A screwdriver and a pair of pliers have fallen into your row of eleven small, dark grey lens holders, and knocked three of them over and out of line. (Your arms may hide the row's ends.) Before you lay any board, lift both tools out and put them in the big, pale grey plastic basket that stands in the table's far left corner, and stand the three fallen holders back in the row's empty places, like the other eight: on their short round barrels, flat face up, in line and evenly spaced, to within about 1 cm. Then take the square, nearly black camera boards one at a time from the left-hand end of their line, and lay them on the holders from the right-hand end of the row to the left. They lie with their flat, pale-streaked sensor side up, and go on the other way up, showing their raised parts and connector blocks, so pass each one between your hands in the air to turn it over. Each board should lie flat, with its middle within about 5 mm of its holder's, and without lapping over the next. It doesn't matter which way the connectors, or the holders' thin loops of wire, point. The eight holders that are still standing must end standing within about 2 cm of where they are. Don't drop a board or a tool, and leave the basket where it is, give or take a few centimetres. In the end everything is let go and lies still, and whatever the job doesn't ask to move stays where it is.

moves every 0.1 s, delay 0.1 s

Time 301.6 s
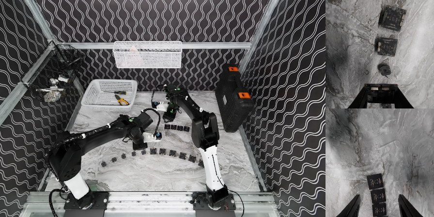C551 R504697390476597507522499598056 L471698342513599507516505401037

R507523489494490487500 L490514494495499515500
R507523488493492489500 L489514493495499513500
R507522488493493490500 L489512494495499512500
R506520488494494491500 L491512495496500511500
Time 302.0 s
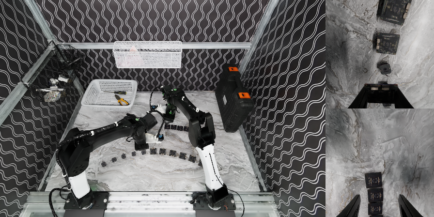C551 R504700390484599505513497599056 L471700342503600505515504401037

R505519488494495492500 L492511495496500510500
R505516488494496493500 L492509494497500508500
R504515488493498495500 L492507494497500506500
R505514488493499496500 L492505495498500505500
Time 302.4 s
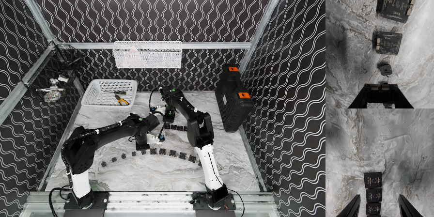C551 R504702390488599505509496599056 L471702342499600504515504401037

R504512489493499496500 L493505495497500504500
R504512488494499496500 L493505495497500504500
R504512488494500496500 L493505494497500504500
R504511489494500497500 L493505495498500504500
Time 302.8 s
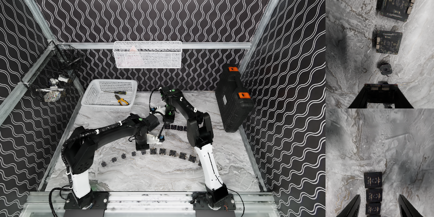C551 R505703390489599504509497600056 L470702342498600503515503401037

R503510490495500498500 L495504496498500503500
R503508492496500498500 L497503497
R502505495 L498502498
R500502498 L499501499
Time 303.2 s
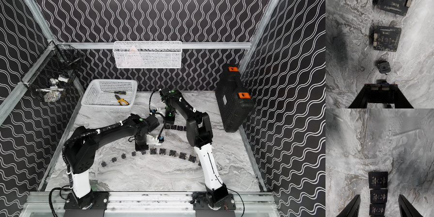C551 R506705387491600499509501600056 L469703341496600501515502401037

hold
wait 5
R496505508503500502500 L507506505503499498500
R493510514505500503500 L513511510505499496500
R493510514505500503500 L512512509504499496500
